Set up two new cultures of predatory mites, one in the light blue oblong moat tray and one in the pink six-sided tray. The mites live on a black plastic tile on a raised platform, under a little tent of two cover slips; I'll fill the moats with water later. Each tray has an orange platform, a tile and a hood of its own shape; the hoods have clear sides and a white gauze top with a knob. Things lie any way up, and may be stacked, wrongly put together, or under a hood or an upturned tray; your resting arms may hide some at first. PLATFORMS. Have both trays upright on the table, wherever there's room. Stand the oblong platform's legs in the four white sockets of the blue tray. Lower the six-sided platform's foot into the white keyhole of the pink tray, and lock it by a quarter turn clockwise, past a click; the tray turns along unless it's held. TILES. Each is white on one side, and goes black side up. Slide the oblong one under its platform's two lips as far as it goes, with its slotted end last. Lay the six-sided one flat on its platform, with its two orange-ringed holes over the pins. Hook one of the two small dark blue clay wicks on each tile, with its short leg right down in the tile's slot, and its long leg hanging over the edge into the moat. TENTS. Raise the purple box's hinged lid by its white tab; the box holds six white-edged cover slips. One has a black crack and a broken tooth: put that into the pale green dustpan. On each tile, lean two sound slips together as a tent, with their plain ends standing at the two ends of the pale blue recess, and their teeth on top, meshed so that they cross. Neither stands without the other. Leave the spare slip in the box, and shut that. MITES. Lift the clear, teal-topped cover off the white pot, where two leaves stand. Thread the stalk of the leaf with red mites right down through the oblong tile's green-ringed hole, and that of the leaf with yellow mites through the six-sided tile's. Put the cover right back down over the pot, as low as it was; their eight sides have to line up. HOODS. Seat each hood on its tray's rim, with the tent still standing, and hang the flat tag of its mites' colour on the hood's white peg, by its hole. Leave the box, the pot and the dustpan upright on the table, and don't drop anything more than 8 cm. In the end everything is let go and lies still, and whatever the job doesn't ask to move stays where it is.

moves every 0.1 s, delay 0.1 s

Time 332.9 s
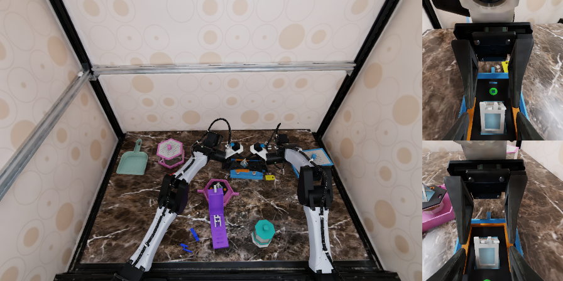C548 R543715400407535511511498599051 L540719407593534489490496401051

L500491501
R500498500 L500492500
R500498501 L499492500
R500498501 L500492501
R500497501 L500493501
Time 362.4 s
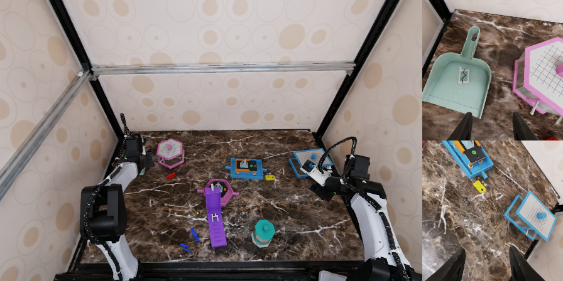C548 R593684355477573564563461567051 L420707404489572569598496520044

L523483480494498500500
L522480480494497500495
L523481477493497500495
L529480475491497500494
L523483479494498500494
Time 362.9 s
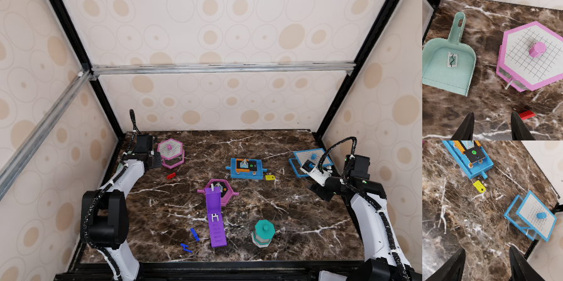C548 R593684355477573564563461567051 L432702397491578562598496519039

L522483477493497500494
L522485475492497500494
L527482473491497500494
L522485477493498500495
L521486475493497500500
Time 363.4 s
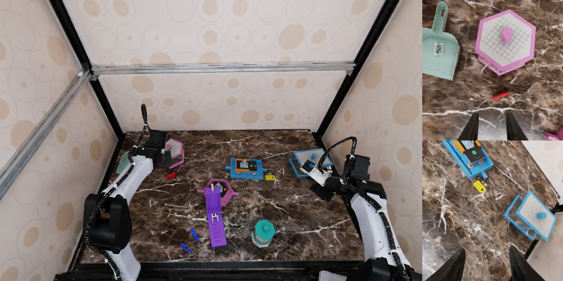C548 R593684355477573564563461567051 L447695391495583556599495516028

L521486473491496501500
L527483472491497501500
L521487477493498501500
L519493475491497501500
L520497472488497502500
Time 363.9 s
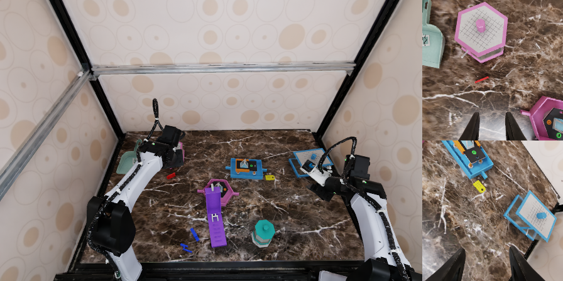C548 R593684355477573564563461567051 L458688385497586551599494516027

L526493472488497502500
L521499477489498503500
L519506474487497503500
L519507473486497504500
L526503472486497503500
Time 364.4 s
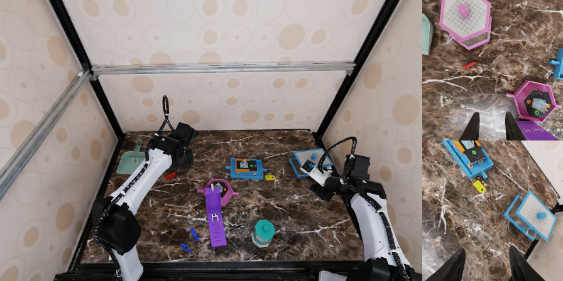C548 R593684355477573564563461567051 L469683378500589545599493515027

L520503476489498503500
L519506474488498503500
L520508472486498503500
L528507471486498503500
L522509474487499503500
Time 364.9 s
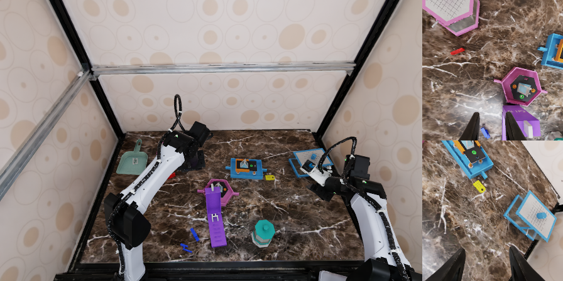C548 R593684355477573564563461567051 L481680372501593538599493515027

L520513472486499503500
L517515473486498503500
L520516475487498503500
L519516475488499504500
L513518478489499504500
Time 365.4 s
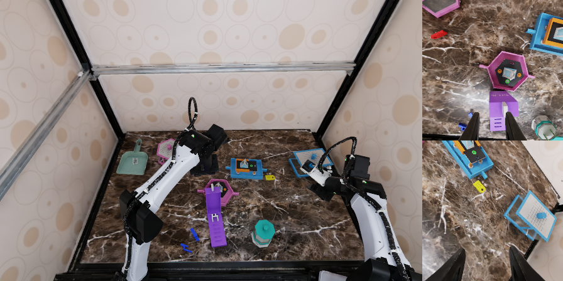C548 R593684355477573564563461567051 L494681364504596528599492514027

L506519482491498504500
L502519486492498504500
L502520487492498505500
L502521487492499505500
L502522488492499505500
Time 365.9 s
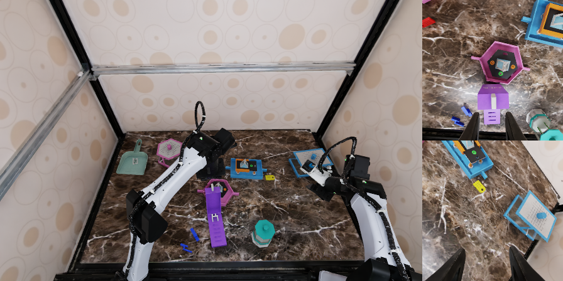C548 R593684355477573564563461567051 L498683361504597525599492515027

L501522488493499505500
L500521489493499505500
L499520490493500505500
L498517491494500505500
L497516492494499505500
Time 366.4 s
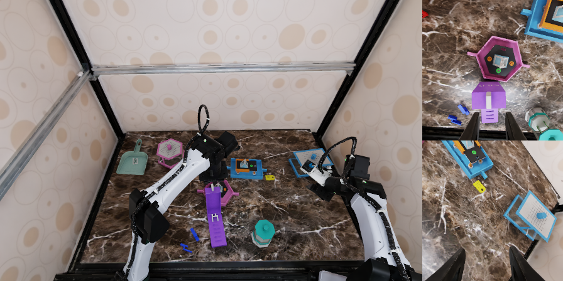C548 R593684355477573564563461567051 L500685360505597523599492515027

L496516492494499506500
L495516492494499506500
L495515492495500506500
L495513492495500505500
L495512492495500505500
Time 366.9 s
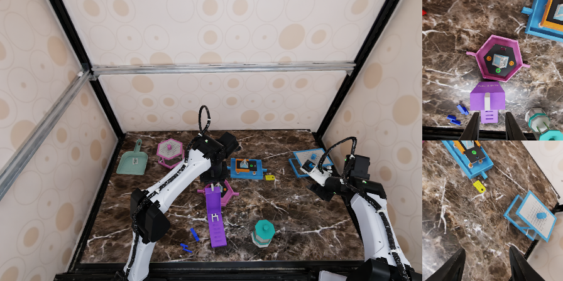C548 R593684355477573564563461567051 L501686359504598522599493515027

L495509494496500504500
L495506496498500503500
L496502498
L498499499
L499497501
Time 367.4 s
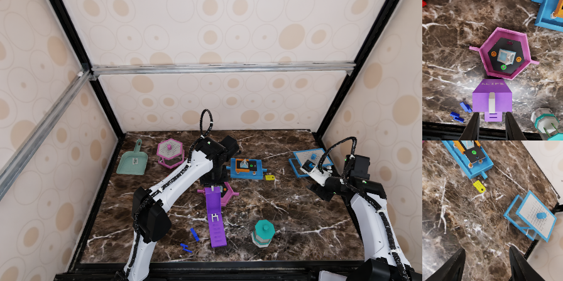C548 R593684355477573564563461567051 L499690358500598517599497515027

L499497501
L499496501
L499497501
L500497500
L500497500
L500497500
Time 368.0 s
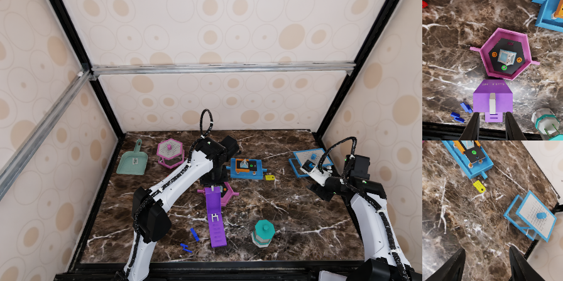C548 R593684355477573564563461567051 L499690358499598518599498515027

L500497500
L500497500
L499503501
L499507502
L499510503
L501505505
L501503506502499498500
L501502506503499498500
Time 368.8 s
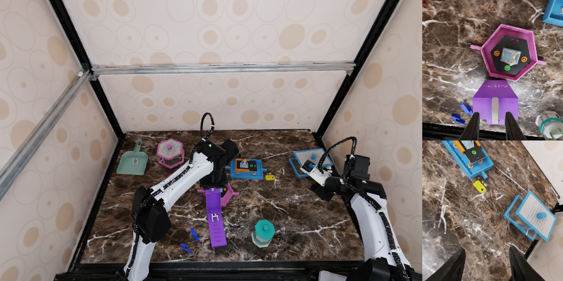C548 R593684355477573564563461567051 L499694357498599516599500515027

L500504505502499498500
L500505505
L501503506502499498500
L501501506503500498500
L501498505502500498500
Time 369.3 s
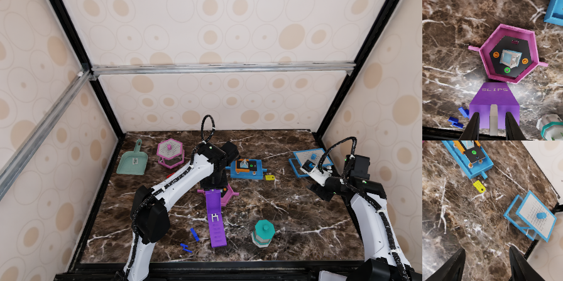C548 R593684355477573564563461567051 L499697357498599517599499515027

L500497504
L500496504
L500496504
L500496504
L500496503
L500496503
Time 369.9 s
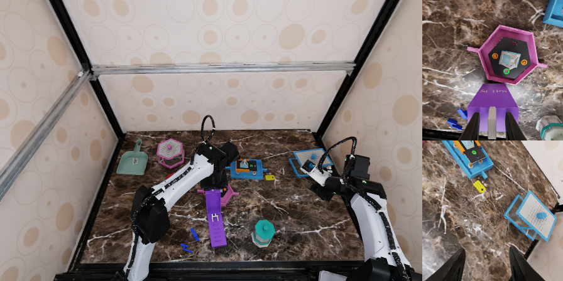C548 R593684355477573564563461567051 L499697358499598517599499516027

L500497502
L500498501
hold
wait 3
L501499500500500500495
L501499500500500500495
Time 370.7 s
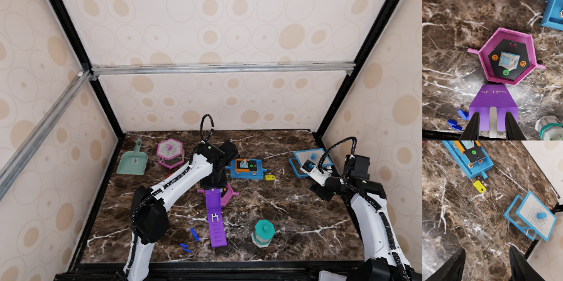C548 R593684355477573564563461567051 L499696358499598518599498516026

L501499500500500500490
L500500500500500500490
L500501500500500500491
L500501499500500500493
L500501499500500500494
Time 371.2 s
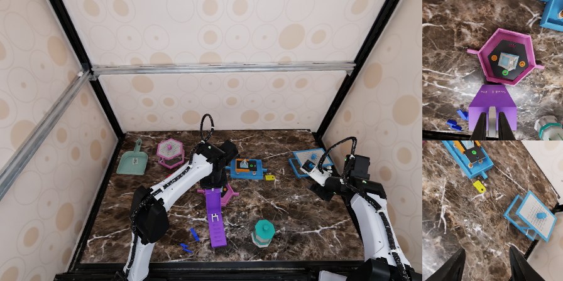C548 R593684355477573564563461567051 L499696359500598519599497516010

L500501499500500500495
L500501499500500500495
L500501499500500500495
L500501499500500500505
hold
hold
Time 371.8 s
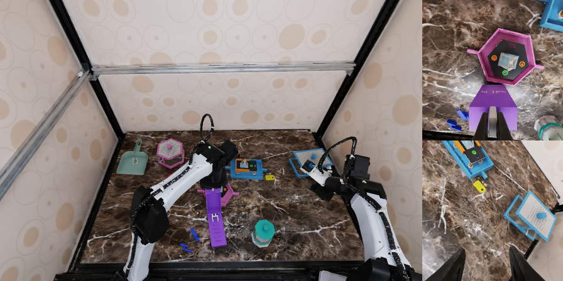C548 R593684355477573564563461567051 L499696359500598519599497516008

hold
L502499492506500501500
L503496484511500502500
L504495478517499504500
L507495476519499504500
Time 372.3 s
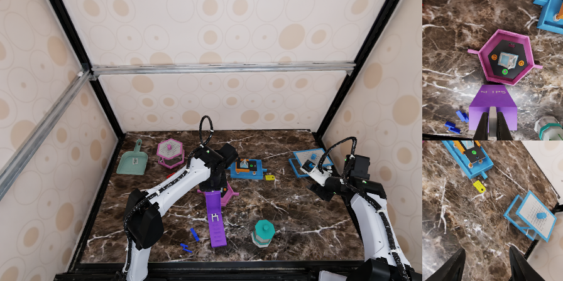C548 R593684355477573564563461567051 L499695356500596526599495516008

L507496475520499504500
L506497475520498504500
L506499474520497504500
L505500474520497504500
L505501474520496503500
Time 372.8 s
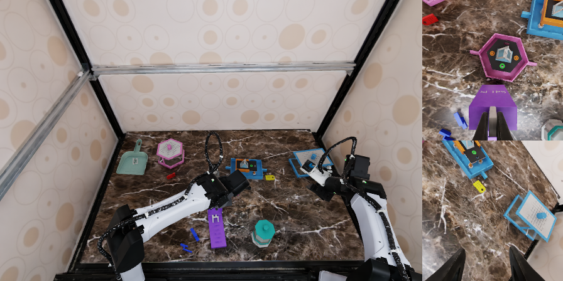C548 R593684355477573564563461567051 L501693346497585552599496512008

L505503474520497503500
L505504474520497503500
L504506475520497504500
L503505483514498503500
L503505485513498502500
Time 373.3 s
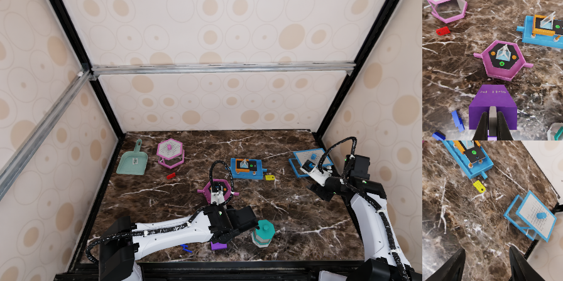C548 R593684355477573564563461567051 L502694336493568573599496513008

L502506486512498502500
L503506485513498503500
L503505489510498503500
L502505492510498503500
L501506495510497503500
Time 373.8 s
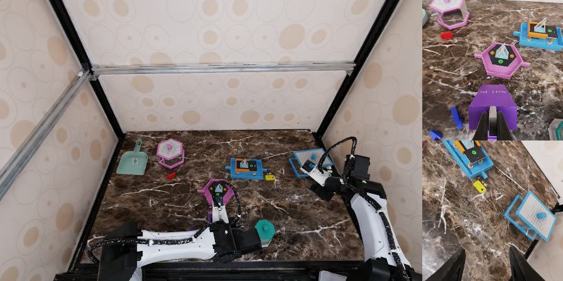C548 R593684355477573564563461567051 L503695329493559581599496512008

L501506495511498503500
L502506495511498504500
L501506494511498504500
L502506495511498503500
L501505497509498502500
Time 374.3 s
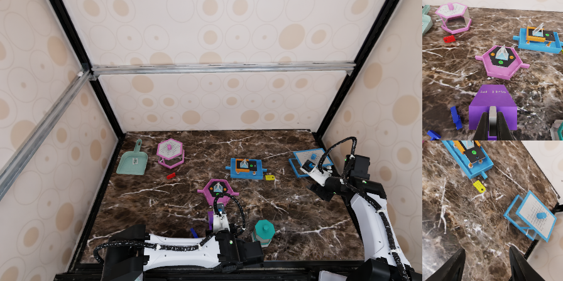C548 R593684355477573564563461567051 L504696327492552585599496512008

L501504499507498502500
L501503501505498502500
L502503502505499502500
L502503502505499503500
L502503502504499503500
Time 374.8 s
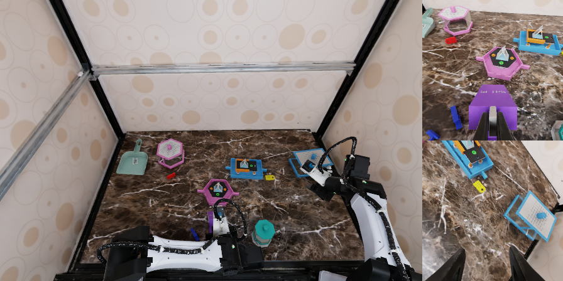C548 R593684355477573564563461567051 L503697326492549586599495513008

L502503502504499502500
L501501503503499501500
L501501504
L501500503
L501500503
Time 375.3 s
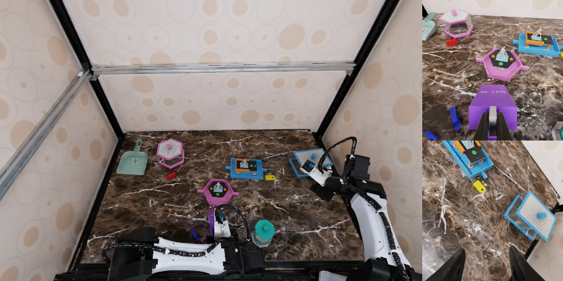C548 R593684355477573564563461567051 L504697325491546588599496512008

L500500503
L500500502
hold
hold
hold
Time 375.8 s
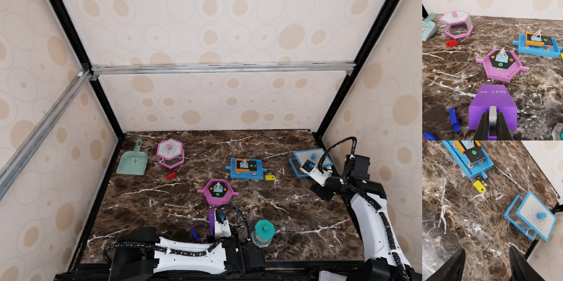C548 R593684355477573564563461567051 L504698326491546589599496513008

L500500501499500501517
L500500500499500501517
L499500499499501501511
L500498495
L500498495
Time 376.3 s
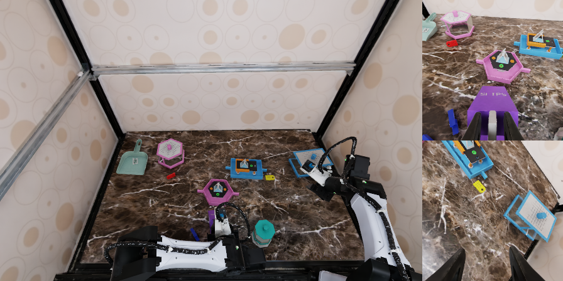C548 R593684355477573564563461567051 L504698327489545588599496514023

L499498496
L498498497493501499500
L498499499487500498500
L498499500480500496500
L498500500475500494500
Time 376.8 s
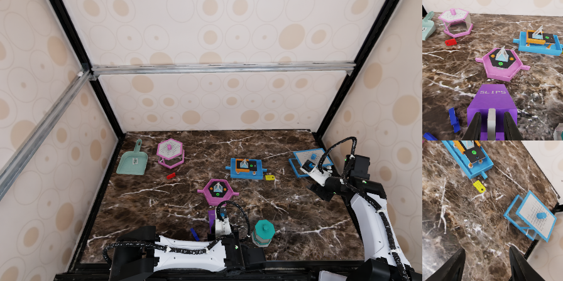C548 R593684355477573564563461567051 L504698327490549586599497513023

L498502499472501494500
L499504496470502495500
L501505494469503495500
L501506493468503495500
L501505492468503494500
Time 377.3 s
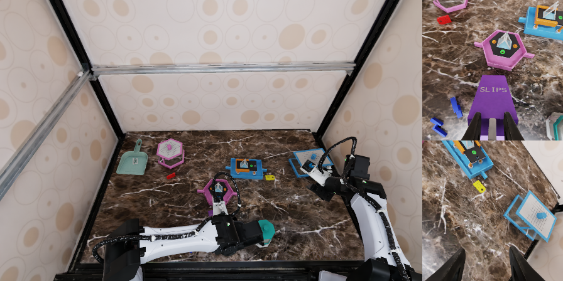C548 R593684355477573564563461567051 L504697329492575566599496516023

L501504490468503494500
L502505489468503494500
L502506488468503494500
L503508488468503494500
L503510488467504495500
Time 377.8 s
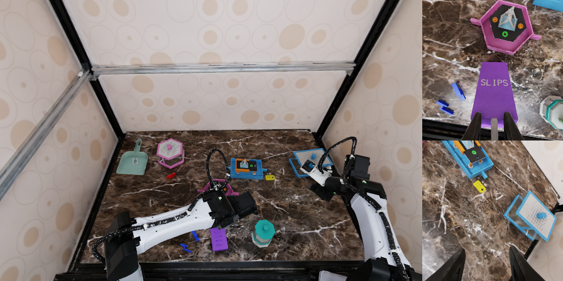C548 R593684355477573564563461567051 L503696330497591541598496518023

L504509487467504494500
L504507487467503494500
L504506485467503494500
L504505485468503494500
L504504484476502495500
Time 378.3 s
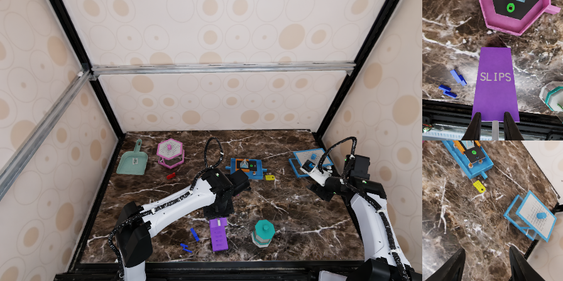C548 R593684355477573564563461567051 L503697330501600506598498518023

L504503484483502496500
L504501485489501496500
L505501489492500496500
L505501492493500497500
L505501492494499497500
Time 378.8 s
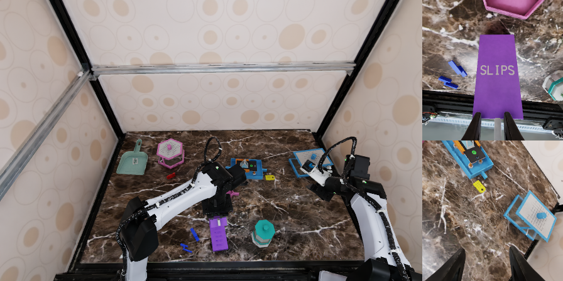C548 R593684355477573564563461567051 L503698328502600496599499516023

L504501494495499498500
L503501496497499499500
L502501498
hold
hold
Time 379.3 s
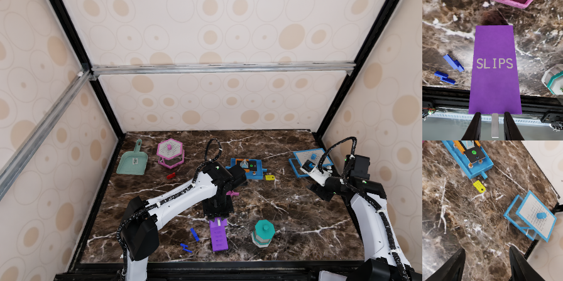C548 R593684355477573564563461567051 L504698326504600491599498516023

hold
L501500498
L502501495
L503501493
L504501491500501500500
L504501490
L502501492
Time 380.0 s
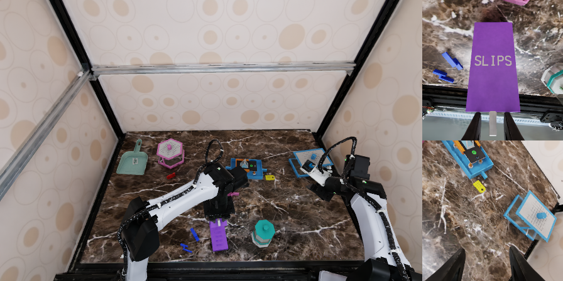C548 R593684355477573564563461567051 L505698324504600491599498516023

L500501494
L499501496
L499501496
L499501497
L499501497
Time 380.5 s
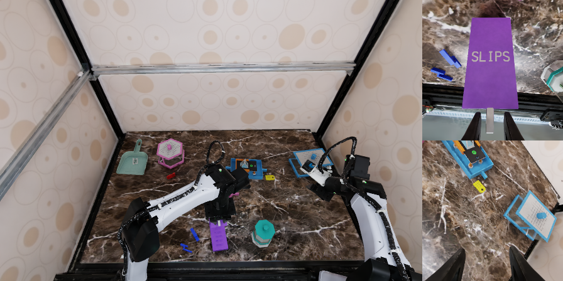C548 R593684355477573564563461567051 L505698323504599490599498516023

L499500497
L500498499
L500497500
L500496501
L500496500
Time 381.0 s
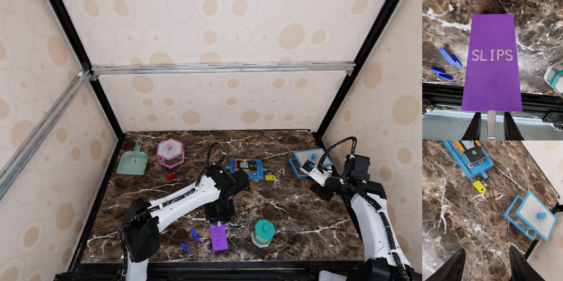C548 R593684355477573564563461567051 L505699322503599490599499516023

L499497500
hold
hold
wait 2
L500501500500500500495
L500501500500500500495
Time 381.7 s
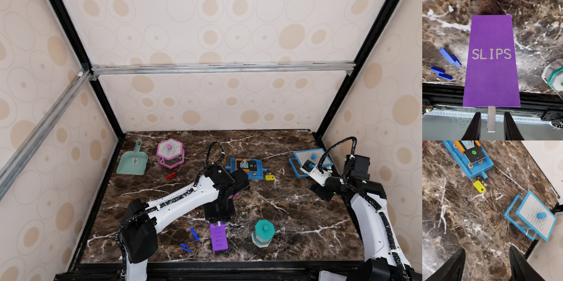C548 R593684355477573564563461567051 L505698322504599491599498516023

L500500500500500500490
L500500501500500500491
L500500501500500500492
L500500501500500500494
L501499501500500500495
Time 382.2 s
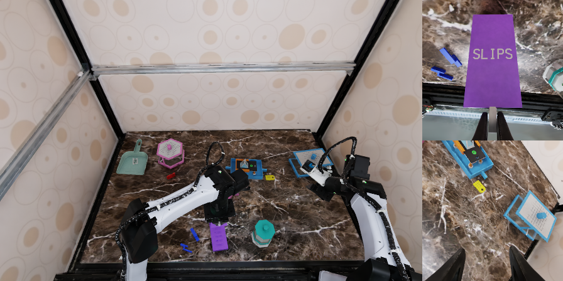C548 R593684355477573564563461567051 L505698322504599491599498516008

L501499501500500500495
L501500501500500500495
L501499501500500500505
hold
hold
hold
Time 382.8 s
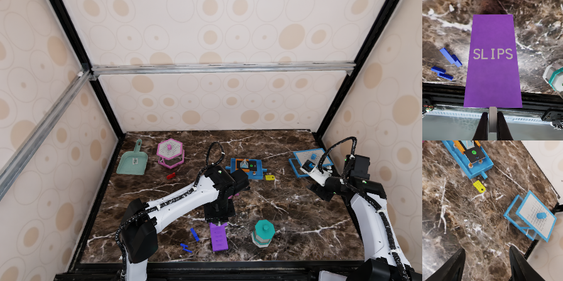C548 R593684355477573564563461567051 L505698322504599491599498516008

hold
L502504494506500501500
L503508488513500502500
L504514482519500502500
L504517480522499502500
L503518481522498502500
L503518483522497502500
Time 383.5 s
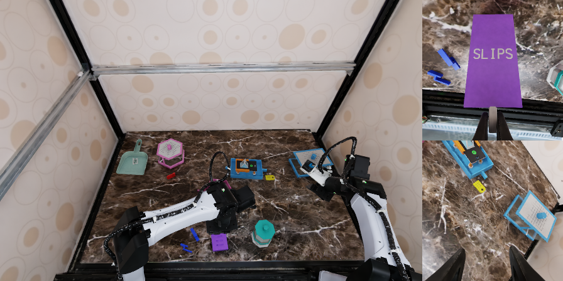C548 R593684355477573564563461567051 L506702317501600509599498514008

L503519484522497502500
L503520484522497502500
L502521484522497502500
L502522485522498501500
L501524487522498501500
